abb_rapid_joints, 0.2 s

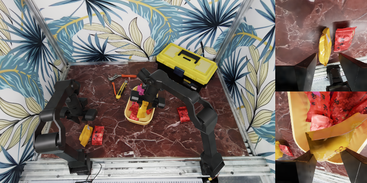R joints 39 121 104 -69 -20 44, 293 9 105, -16 31 -94, -11 -95 -30, 33. L joints 8 91 67 -83 1 18, 204 330 108, -28 -6 -96, -15 -98 11, 40. Camera -109 24 869, 55 2 -83, 0 -100 -2
T_ROB_R: MoveAbsJ [38.8,120.8,104.2,-68.8,-20.0,44.4], vmax, fine, tool0;
T_ROB_R: g_MoveTo 33.2;
T_ROB_L: MoveAbsJ [8.1,91.2,67.5,-82.7,1.2,17.8], vmax, fine, tool0;
T_ROB_L: g_MoveTo 39.6;

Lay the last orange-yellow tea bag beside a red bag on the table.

T_ROB_R: MoveAbsJ [35.9,115.4,100.3,-78.5,-19.8,40.2], vmax, fine, tool0;
T_ROB_R: g_MoveTo 0.0;
T_ROB_L: MoveAbsJ [5.1,83.4,69.9,-84.7,5.1,16.7], vmax, fine, tool0;
T_ROB_L: g_MoveTo 40.3;
